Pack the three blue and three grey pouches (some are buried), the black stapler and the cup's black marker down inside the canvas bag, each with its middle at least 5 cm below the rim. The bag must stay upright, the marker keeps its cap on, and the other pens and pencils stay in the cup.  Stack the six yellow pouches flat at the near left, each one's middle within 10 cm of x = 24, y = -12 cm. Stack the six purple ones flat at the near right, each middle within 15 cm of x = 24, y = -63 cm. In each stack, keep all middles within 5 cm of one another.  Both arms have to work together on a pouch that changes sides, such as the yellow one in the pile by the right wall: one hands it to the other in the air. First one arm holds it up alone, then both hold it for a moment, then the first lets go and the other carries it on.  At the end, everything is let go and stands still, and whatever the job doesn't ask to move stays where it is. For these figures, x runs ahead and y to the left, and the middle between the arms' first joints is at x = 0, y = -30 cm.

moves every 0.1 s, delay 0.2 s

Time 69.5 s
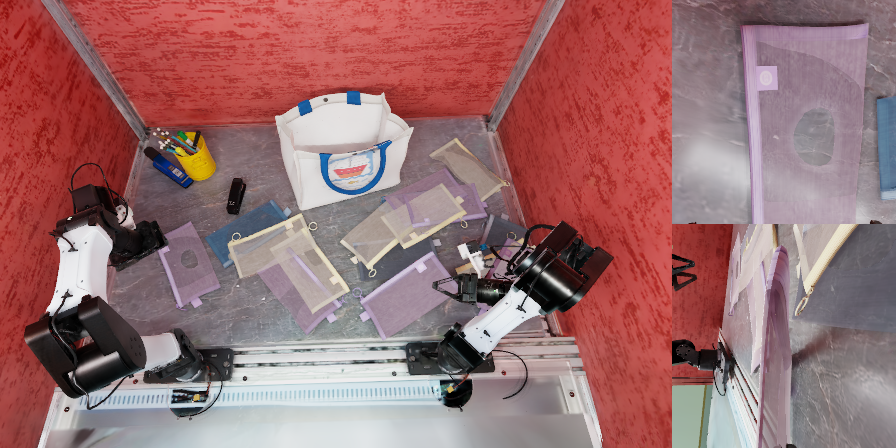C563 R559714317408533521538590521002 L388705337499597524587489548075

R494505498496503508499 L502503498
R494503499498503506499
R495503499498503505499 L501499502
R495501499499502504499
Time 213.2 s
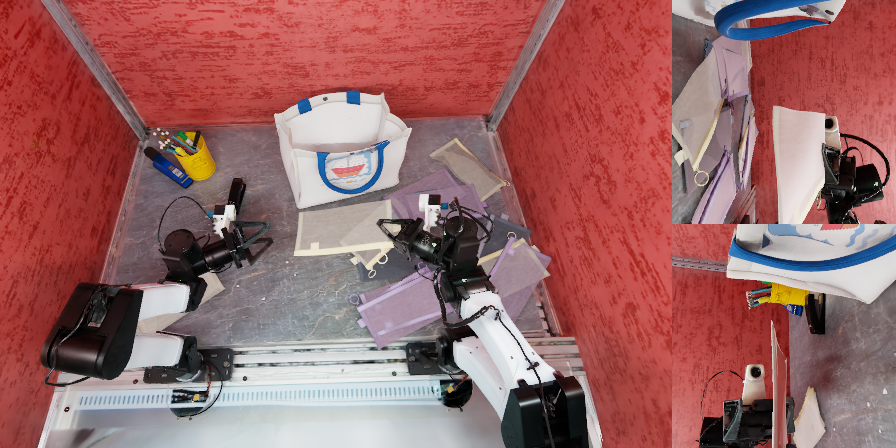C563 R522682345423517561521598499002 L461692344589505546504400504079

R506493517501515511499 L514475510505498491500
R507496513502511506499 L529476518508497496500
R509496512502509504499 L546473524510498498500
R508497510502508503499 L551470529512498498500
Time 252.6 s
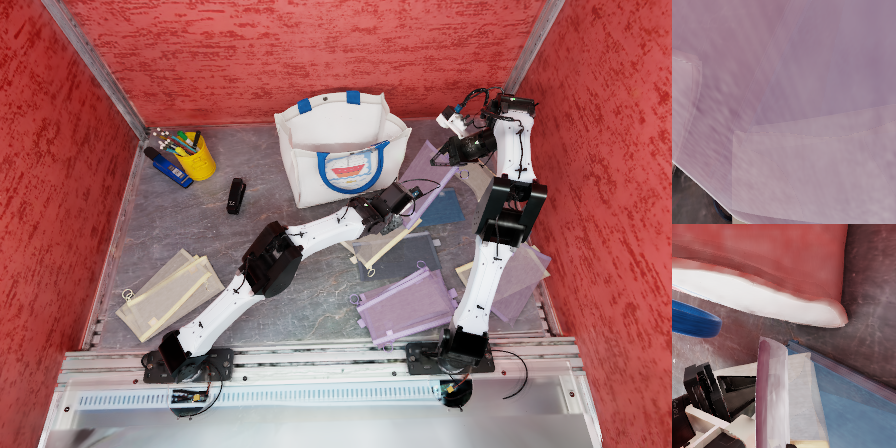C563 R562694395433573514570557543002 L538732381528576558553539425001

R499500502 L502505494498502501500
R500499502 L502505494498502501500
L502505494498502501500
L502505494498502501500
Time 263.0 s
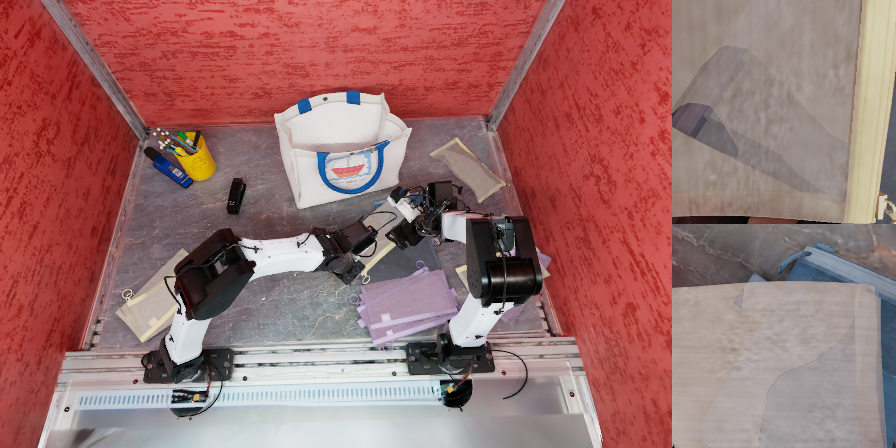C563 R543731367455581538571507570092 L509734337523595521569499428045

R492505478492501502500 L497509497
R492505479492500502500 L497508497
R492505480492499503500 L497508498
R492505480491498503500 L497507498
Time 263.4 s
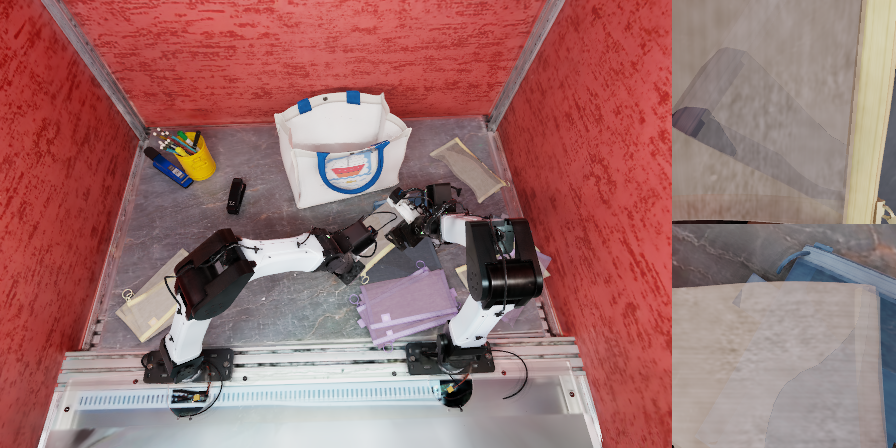C563 R543732367457581540573505568092 L509734337523595521569500428045

R492507481492498504500 L497506497
R492508481492498504500 L497506497
R500500500500500500500 L500500500500500500500
hold
hold
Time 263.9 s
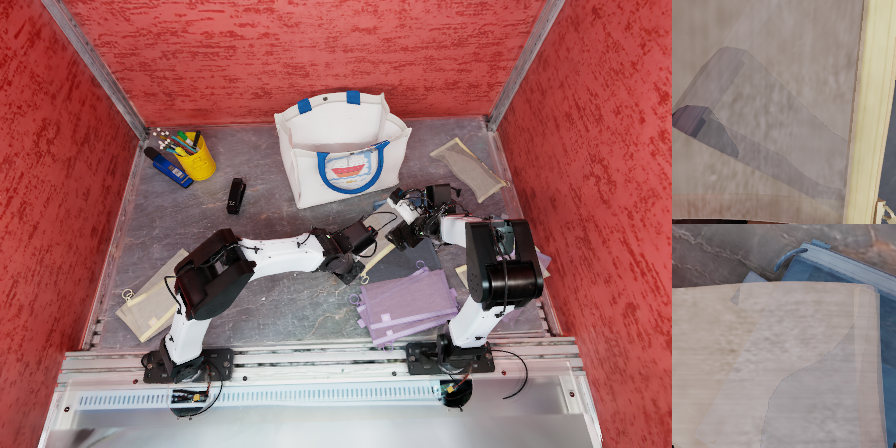C563 R543732367458581540573505568092 L509734337523595521569500428045

R500501498
R500501498
R500501498
R500501498
R500501498
R500501498
R500501498
R500501498
R500501498
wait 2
R495497496499498503500 L500502500
R490493493498497505500 L500503500
R488484493500496514500 L500503500
R486475493502494523500 L500503500
R486465492500498534485 L500503500
R485460490498501541485 L500503500
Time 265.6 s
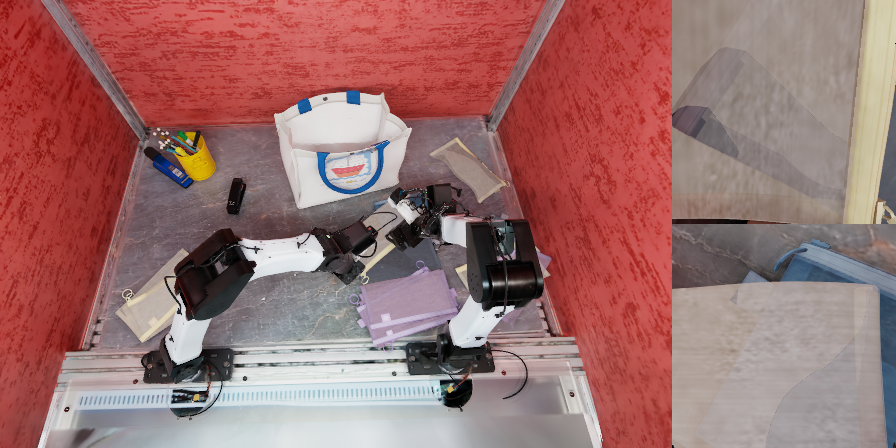C563 R544731366454580539573509567092 L509734337523595521569500428045

R483457486491502542479 L500503500
R478456480485500541487 L500503500
R476454477481494540480 L500503500
R475454473478487540486 L500503500
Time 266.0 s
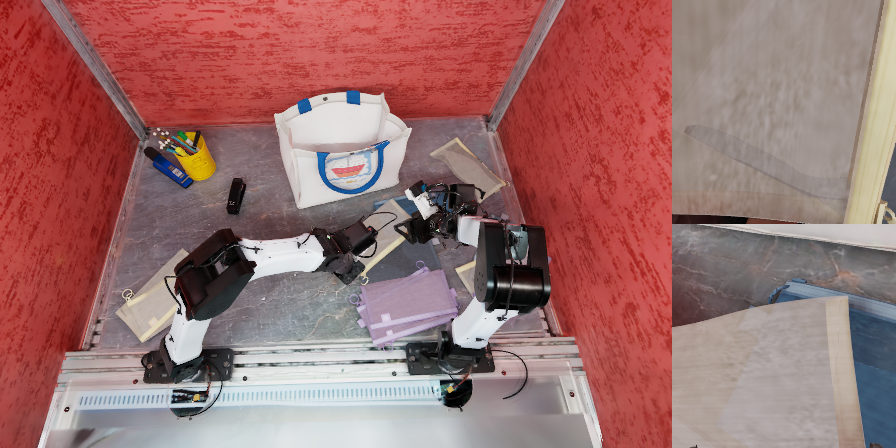C563 R547723368439567543574528561069 L509734337523595522569500428045

R475461471473487535480 L500503500
R480473473470490528487 L500503500
R485473479477493513477 L499503500
R487468484483493502484 L499503500
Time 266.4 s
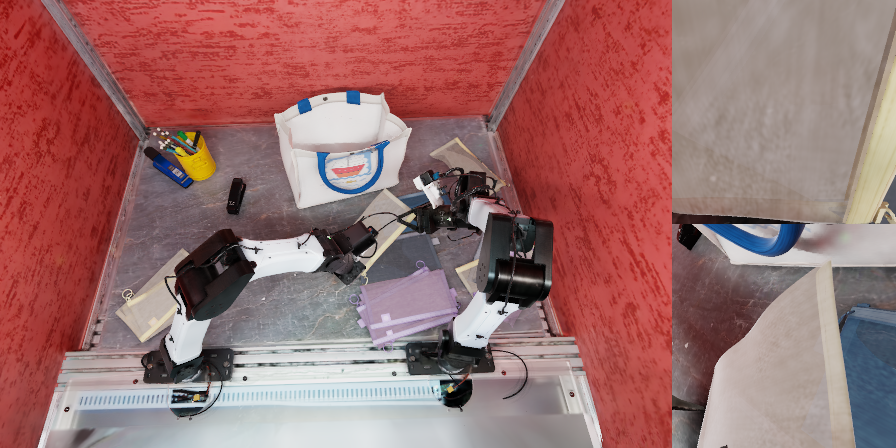C563 R543713364419553526557560556044 L509734337523595522569500428045

R488468490489493497468 L498503500
R489473494492494494475 L498503499
R491479495497496495491 L498503499
R495486498503497495500 L498503499
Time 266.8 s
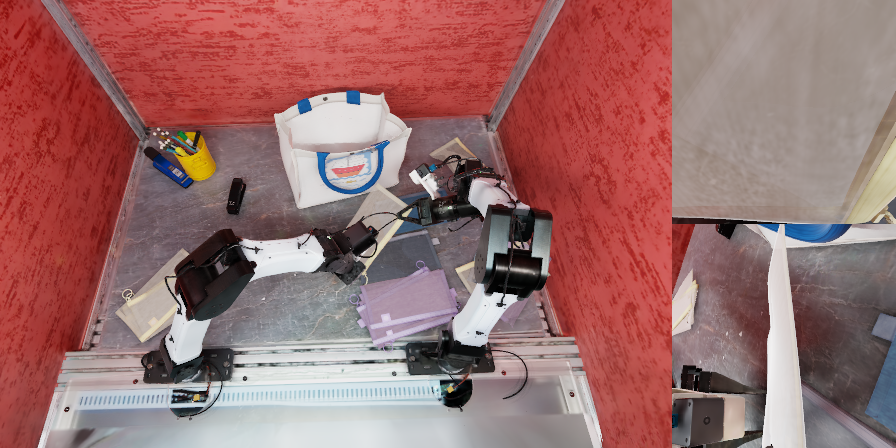C563 R539704361415552511550573546006 L509734337523595522569500428045

R497489497504498497500 L498503499
R497489498504499497500 L498503499
R498490498504499498498 L498503499
R498491499503499499498 L498503499
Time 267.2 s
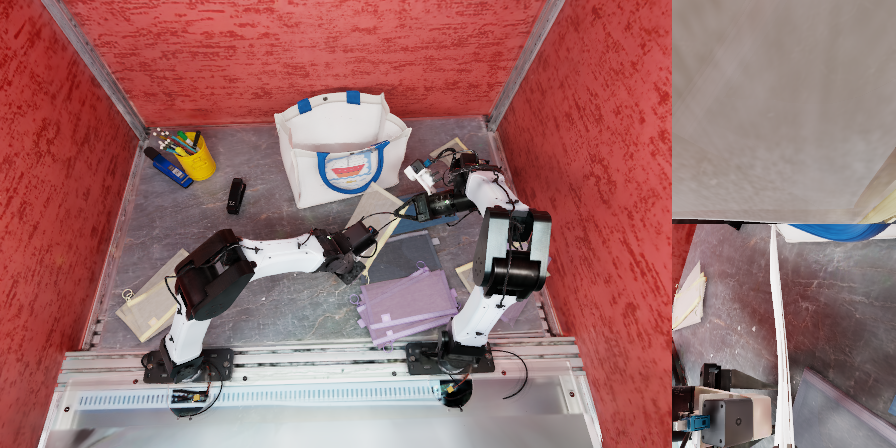C563 R537701361416554507551572547003 L509734337523595523569500428045

R499492499 L498503499
R499492500 L498503499
R499492500 L498503499
R499493500 L498503499
R499493500 L498503499
R499493500 L498503499
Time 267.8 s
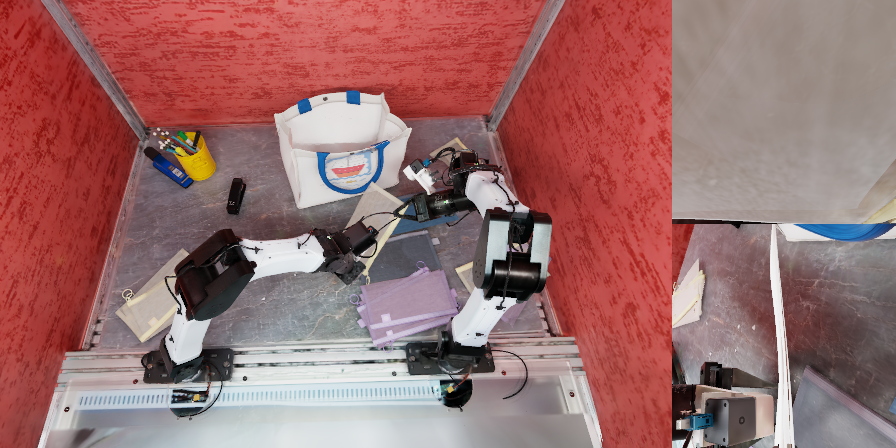C563 R536700360417555507552572547003 L509734337523595523569500428045

R499494501 L498503499
R499496502 L498503499
R499498502 L498503499
R499499502 L498503499
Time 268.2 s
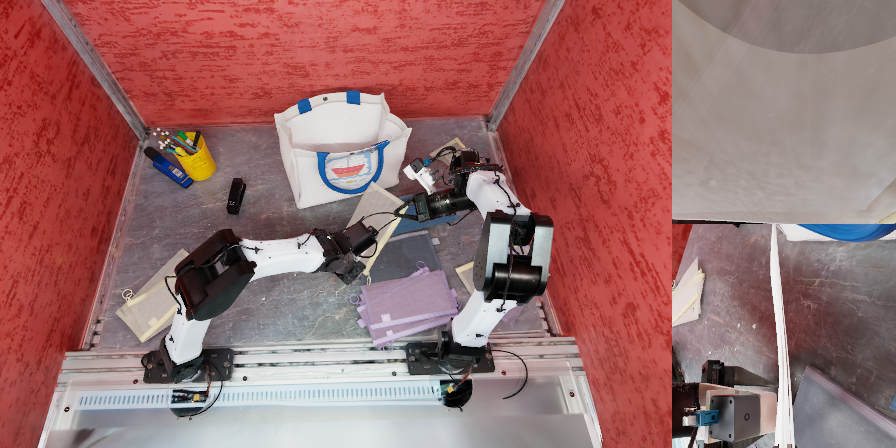C563 R537699360417556508552571548003 L509734337523595523569500428045

R499499502 L498503499
R499499502 L498503499
R499499502 L498503499
R499499501 L498503499
R499499502 L498503499
L498503499
L498503499
L497503499
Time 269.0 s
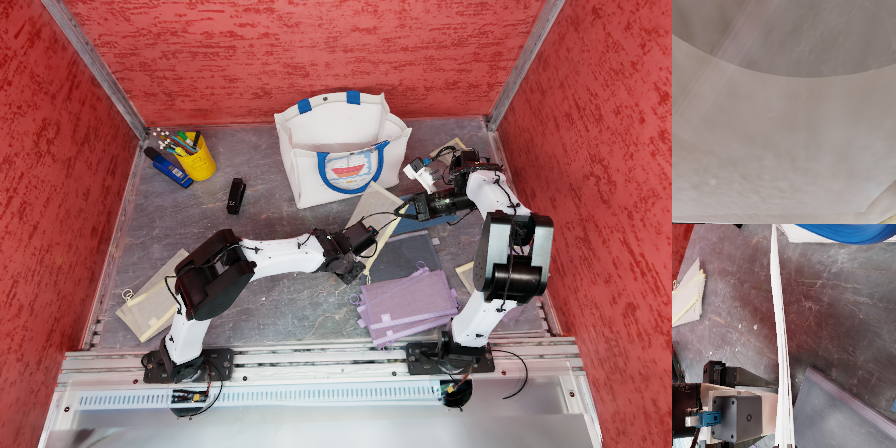C563 R536699360417555508552571549003 L509734337523595523569500428045

L498503499
L498503499
L498503499
R503494499498500499498 L492498495498500502500
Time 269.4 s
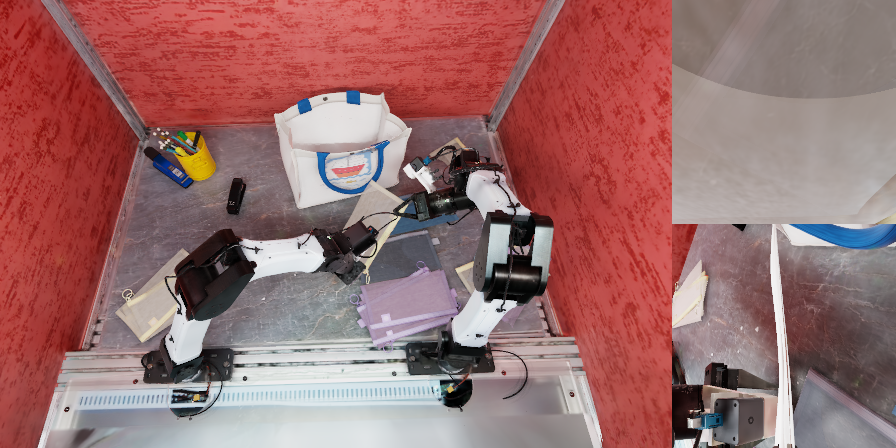C563 R536698360417555508551571549003 L509734337523595523569500428045

R506487499496500500498 L487492491498500503500
R508473504497502500498 L481480486497500503500
R507463506496504501498 L476468481497500504500
R502472496493511503498 L479452480498499502500
R497484487492519504498 L487436483500499497500
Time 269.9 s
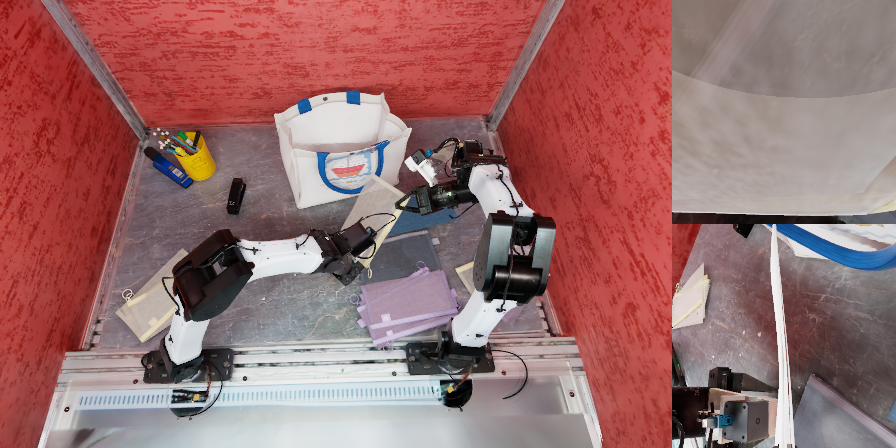C563 R537692363417555509551568552003 L507734335521595521569501428045

R494494473491525505498 L494427495501494484535
R493495472493529506498 L496424505502490474535
R492494478498530506498 L489422510501485465519
R493495486501532506498 L485419516502482459500
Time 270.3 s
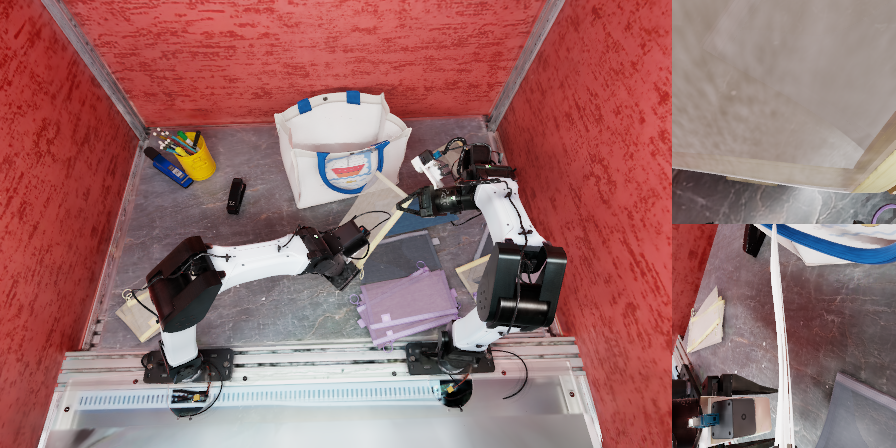C563 R535686353417552521556574537003 L502719330526594521572495430079

R496495495503534507498 L485416516502482455500
R498494502504536508498 L489412515504484452500
R498490509505538514498 L490412513505487451500
R499486512506540519498 L489412511506488450500
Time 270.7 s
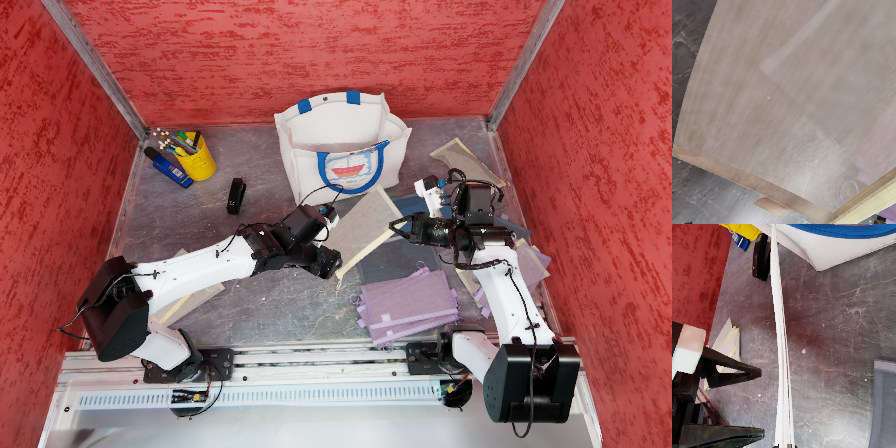C563 R530684343420546538557578526003 L494703334548583528579473445079

R499483515505541526498 L486411509506491449500
R501479517505541533498 L484409508508493448500
R503478520503539536498 L479410505508496447500
R507477521501538537498 L475411502509498447500
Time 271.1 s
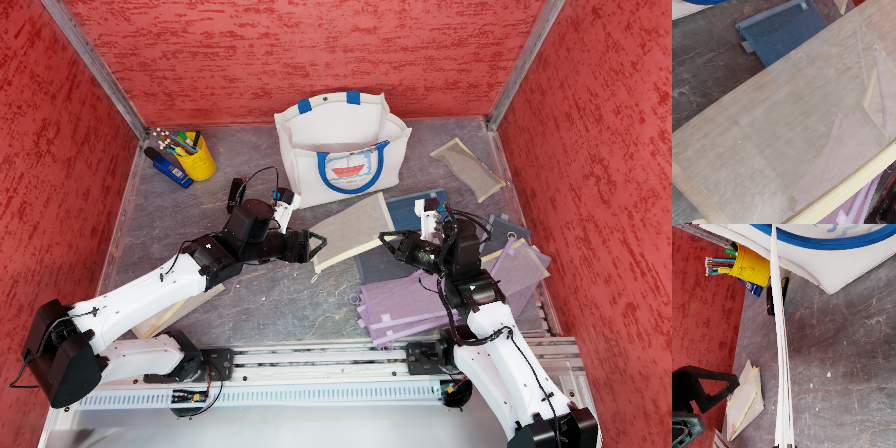C563 R522684336426530560547587514003 L485684338574552542567438459079

R510478522500535534498 L468421499508501449500
R512478521500532532498 L464428497508503451500
R513481520501528525498 L464450495503505457500
R512488517500523519498 L465465494500507463500
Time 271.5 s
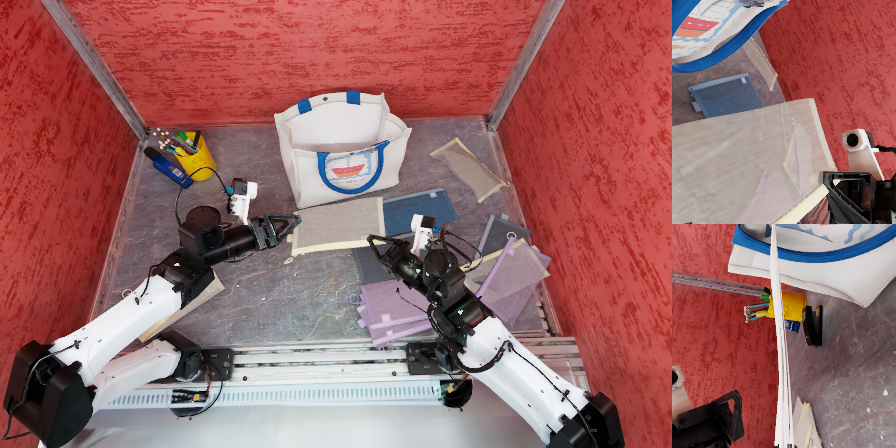C563 R517683336433515573524597501003 L473672343584515552537413466079

R513491514501517513498 L472485493494509469500
R513493512502513508498 L478500493490510474500
R514494511503511506498 L488508490488512480500
R512494510503510505498 L494510488488512483500
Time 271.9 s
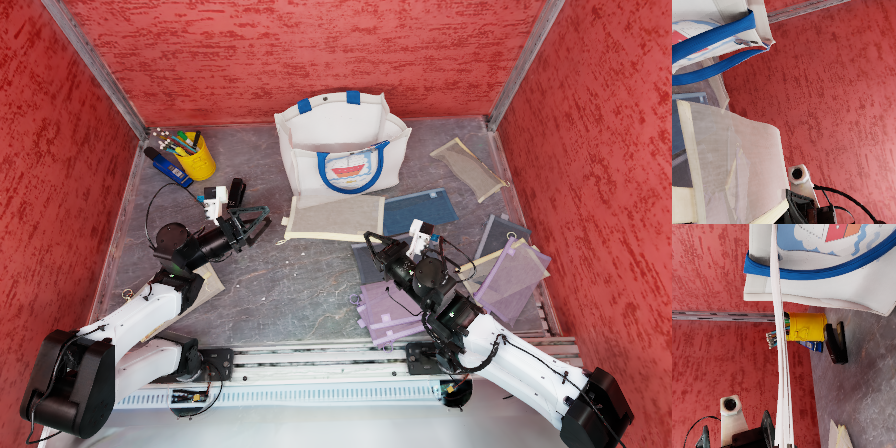C563 R516682337439511578514599497003 L463676346585499553511402481079

R512495509503509504498 L499504491493509488500
R512496509502509504498 L500502494495505491500
R512496509502509503498 L515491507502501495500
R512496508502509503498 L529486519505498498500
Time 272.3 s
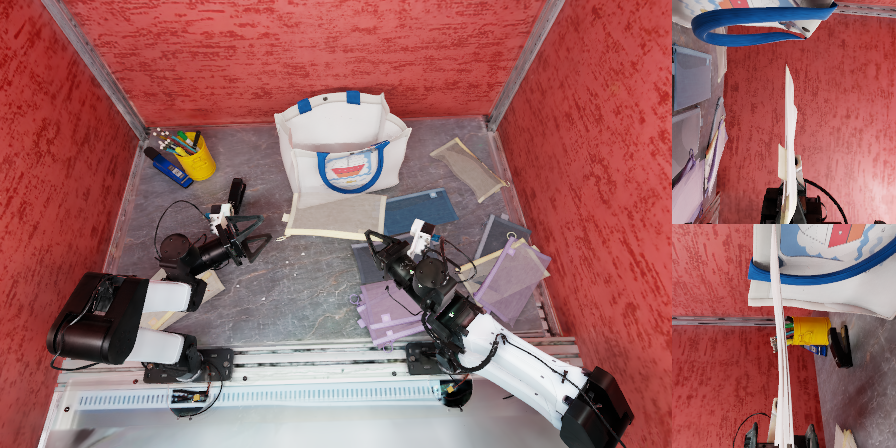C563 R517681338440510579512599497003 L460689345588499548495400507079

R510496507502508503498 L545480526508498499500
R508497506502506503498 L550476533509497499500
R506497504502504502498 L542479531508496499489
R503498502 L535482527507497499489
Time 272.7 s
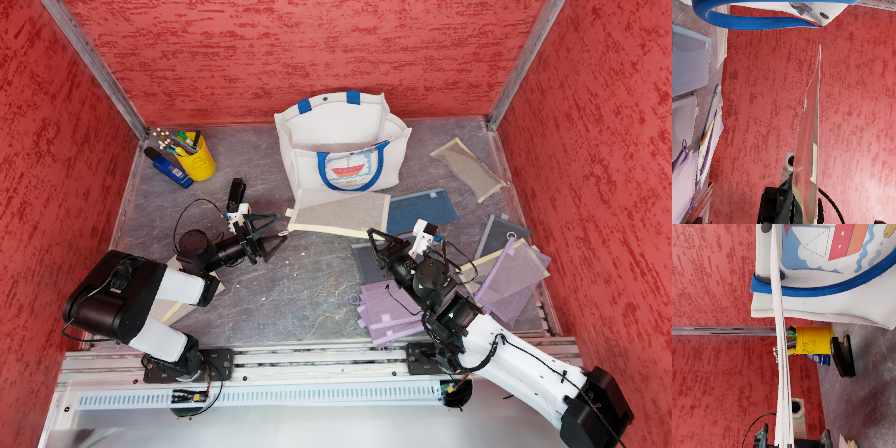C563 R519681339443508582510599497003 L471690347590499544493401511079

R501498501 L523482520508497499473
L517481514508498499479
L509480510508498499460
L505482507508499499460
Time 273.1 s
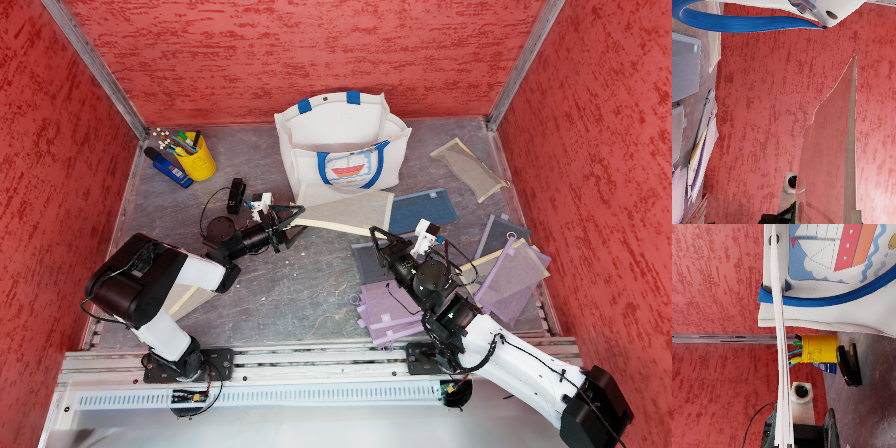C563 R520680340446506584509600498003 L483690353590499544494401511054

R498498499 L503484505507499499465
R498493499 L502487504506499499485
R497490499503499502498 L502488503505500500500
R498491499503499501498 L503490503504500499500
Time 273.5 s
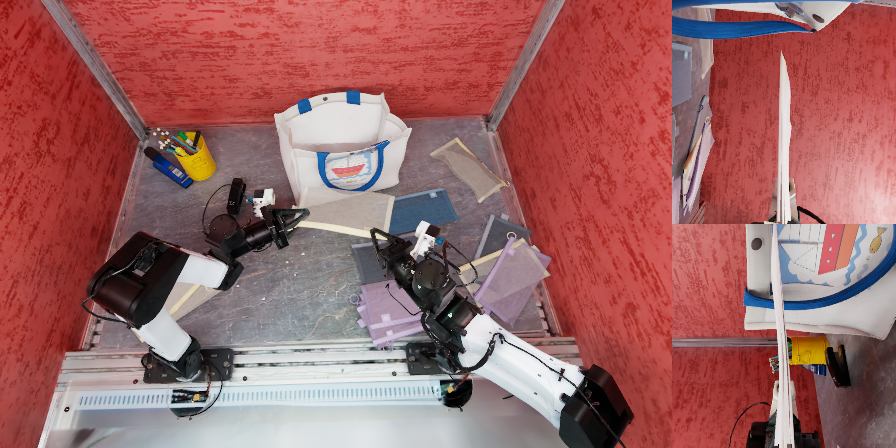C563 R520683340447510584510599495003 L484688355589497545493401507003

R498492499 L502491503503500500500
R499494500 L502492502
R498496500 L501494501
R497497499 L500496500
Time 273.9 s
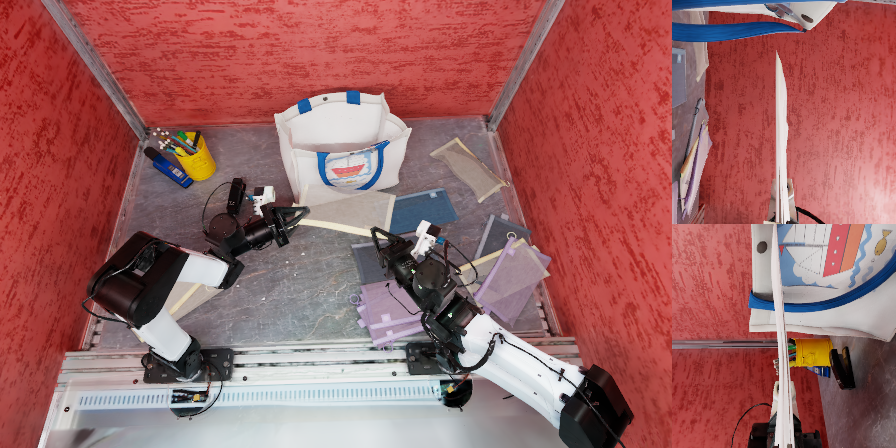C563 R520682340447508585509599496003 L484686355589495544493400504002

R497496499 L500497499
R497497499 L500498499
R498497499
R498498499
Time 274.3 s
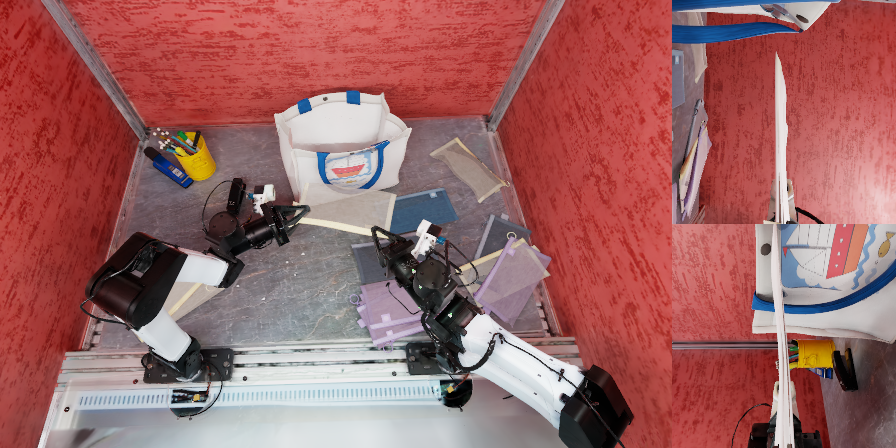C563 R520681341447507585509600497003 L484685356589495544493400503002

R498498499
R498499499
R498499499
R498499499
R498500499
R498500499
R497504498499498498538
R497508497497497497538
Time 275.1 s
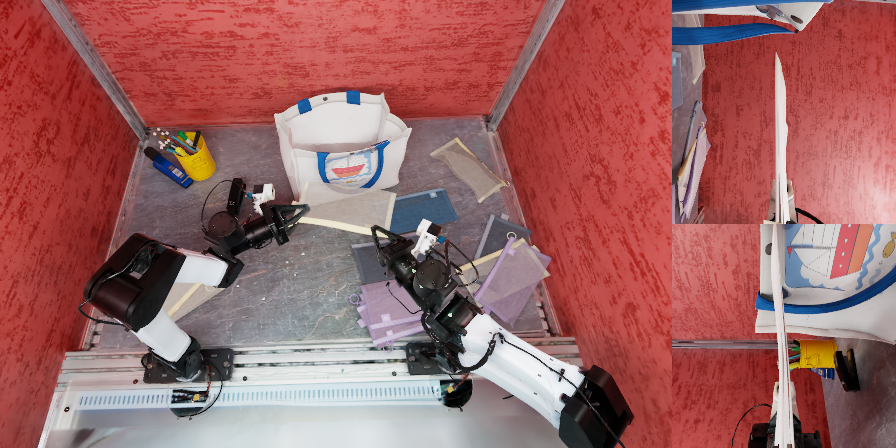C563 R520681341447507585509600497003 L484684356589495545493400503002

R506512493495497497535
R519522492491500496511 L497495502502499498498
R528526488490501496506 L497494502503499498498
R533532488488501495500 L497494502503499498498
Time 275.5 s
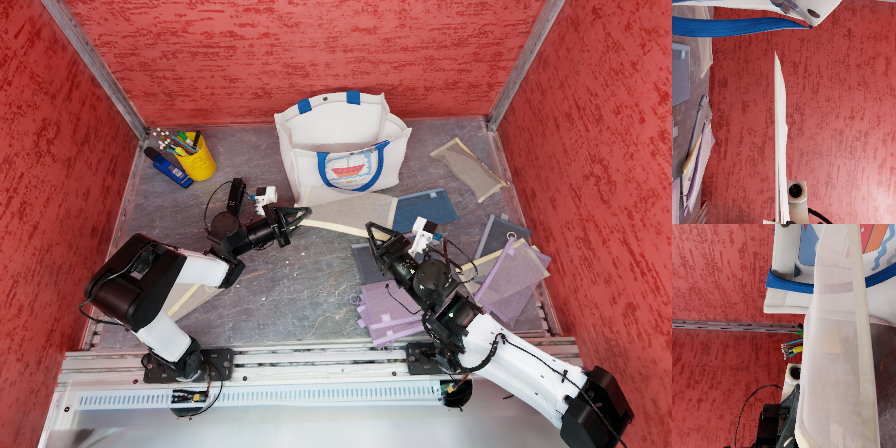C563 R518678338441504580510600502047 L485686355590497544494400506002

R533534487489500493500 L499501500503501501498
R531535487490499492500 L501508498502502504498
R531538501487499479540 L486519485504506512498
R533539516484500467540 L472529473505510520498
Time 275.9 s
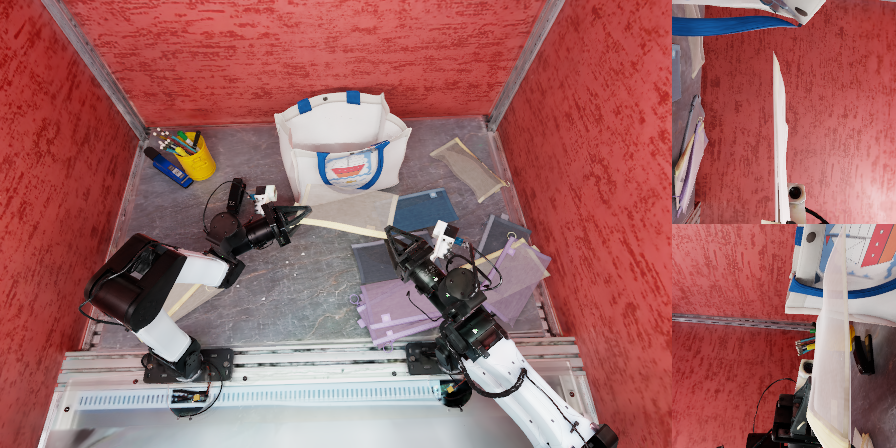C563 R529673333440499580509599508050 L485685355590495544492400504002

R539540531479500460523 L452532462508512524498
R541541535477497459500 L443527456513514525498
R544546537477493460500 L439527457514512522498
R546548536478491460500 L438531458512510520498
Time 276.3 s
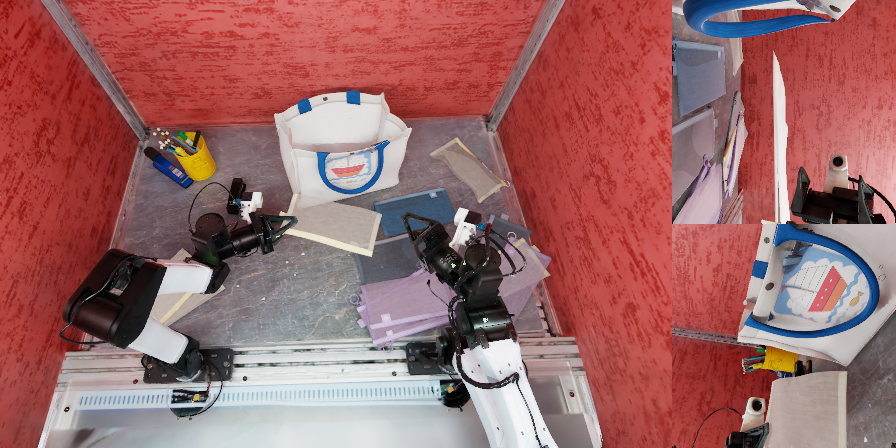C563 R540676342448523582539592498091 L474691350590509542509400500002

R547550535479487461500 L440532461509506516498
R548551532480485462500 L442529464507503512498
R549552529480483463500 L445524465505498507498
R550550525481482463500 L447520467504494504498
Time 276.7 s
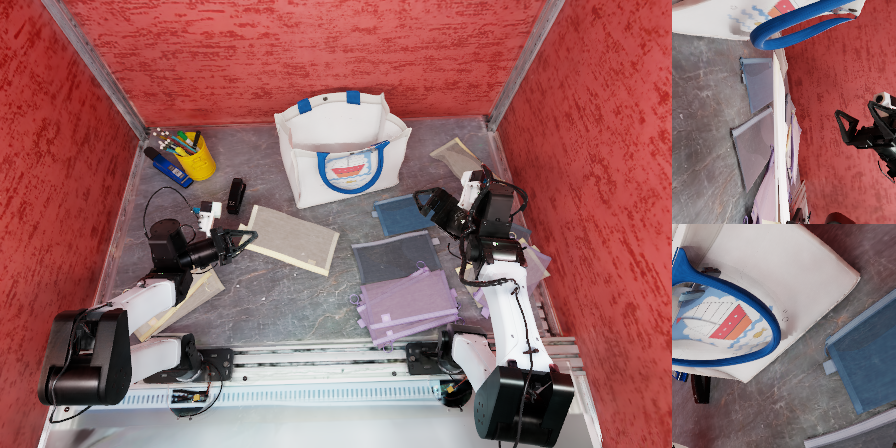C563 R555686362458559569576565491092 L447697343585522548532406486002

R553551522480482463500 L450514467502489500498
R556553518478482463500 L453510468501485498498
R558551516477484465500 L455503469501481496498
R560548515476486467500 L454497472502478496498
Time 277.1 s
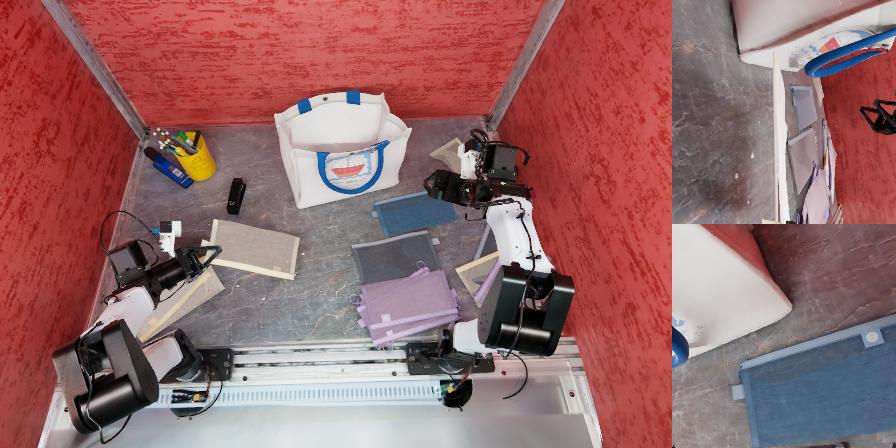C563 R568694378469577556594533507092 L425705336571527564541409494002

R544538501480494479500 L455495470500476494498
R528530488484501490500 L457494469500474493498
R515525474485506497500 L460492467500475493498
R512522475486508499500 L462492466501477494498
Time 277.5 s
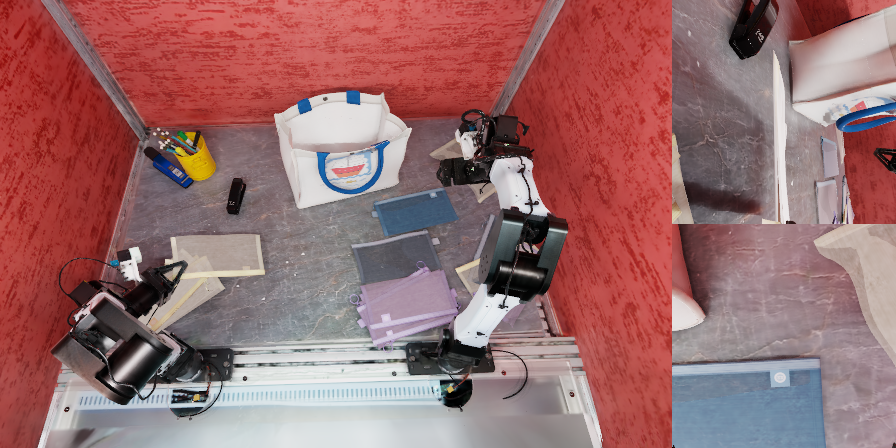C563 R578700390482586549597509520092 L406707329550529582541409508002

R512521476487508500500 L466494466501481494498
R511521476487508500500 L469495467502484496498
R511521476487509501500 L478495472502489497498
R511521476487509501500 L483496478502492498498
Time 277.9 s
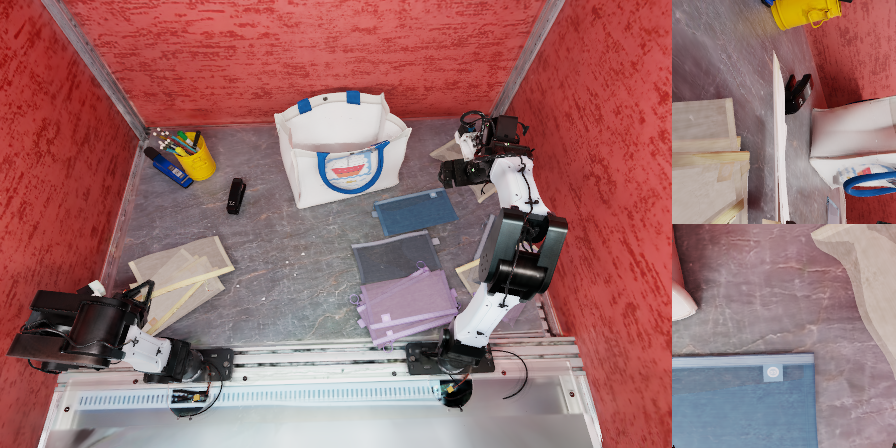C563 R579700390483586547597507522092 L388709318523529593533408521002

R510520478488508501500 L493502488503496497498
R506518481490506501500 L499508496503498496498
R502514486492504501500 L504510500503499494498
R499508493496502501500 L504509501502499495498
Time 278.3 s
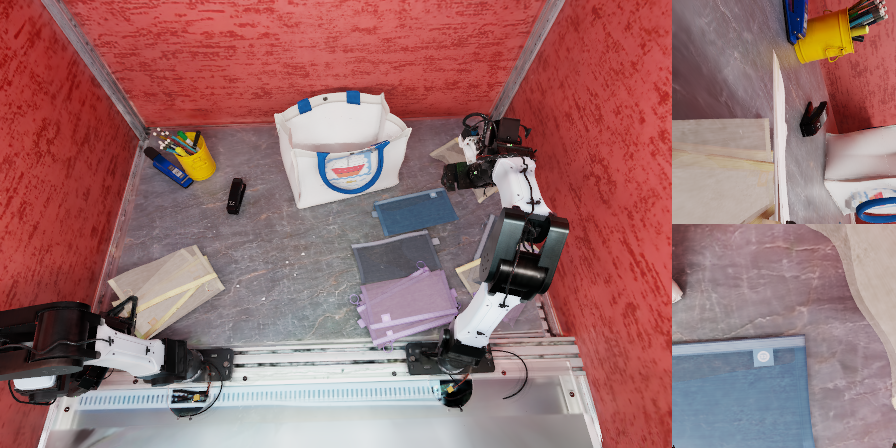C563 R582703385486590542598508516092 L381712311513529595532408524002

R499504498 L506506502502499494498
R499502501 L506504502502499495498
R499501502 L506503501502499496498
R500500503 L505503501501500496498
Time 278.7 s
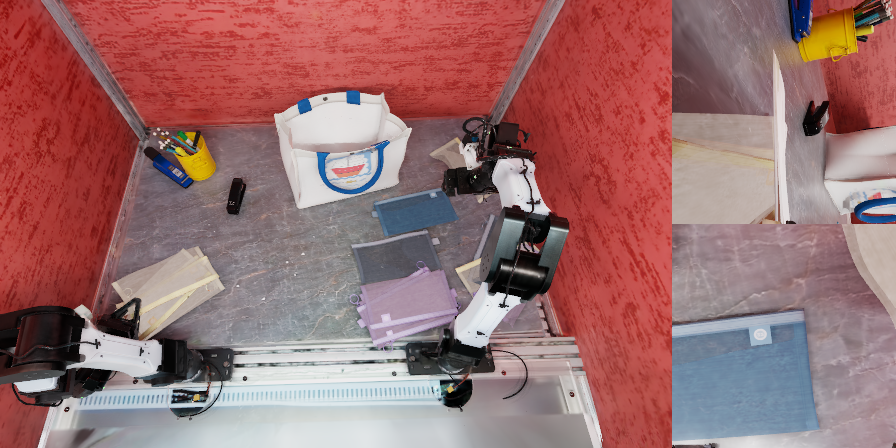C563 R582705383486591538599509513092 L381715311513528595530407523002

R499499503 L504501500499500498518
R500499503 L503499499497501500518
R500498503 L499504496493500506533
R500498502 L494507493490500510521
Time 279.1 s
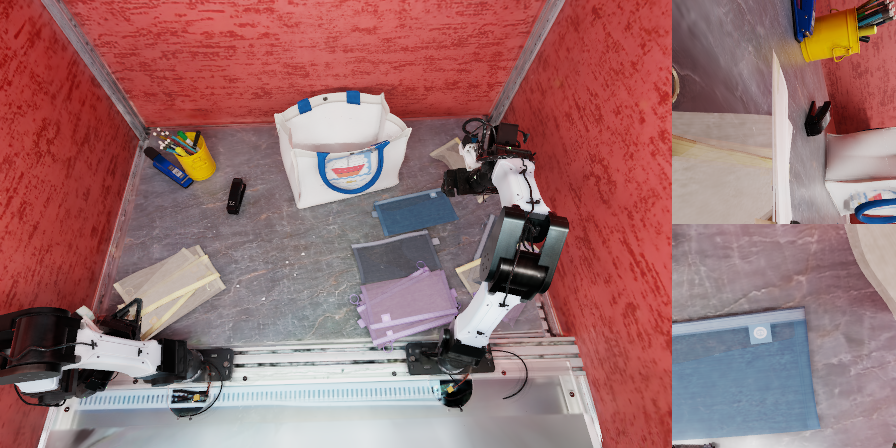C563 R582706383486592538599509513092 L381717310513529595531408524018

R499498502 L491514490488499512516
R499498502 L488520488488498512505
R499499501 L492521489490498508500
L495520491491499507500
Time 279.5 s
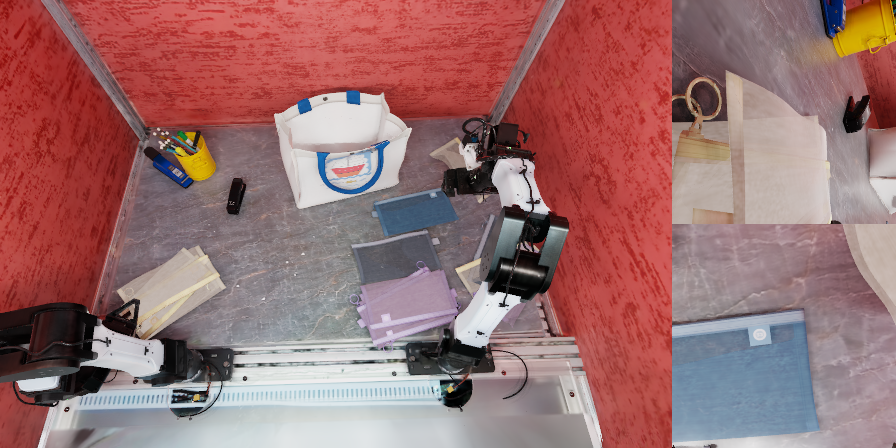C563 R582706383486591538599509513092 L377721308507543590547419535043

L494509490493499503500
L493500488495499501500
L492489487495498500505
L492482487494499501505
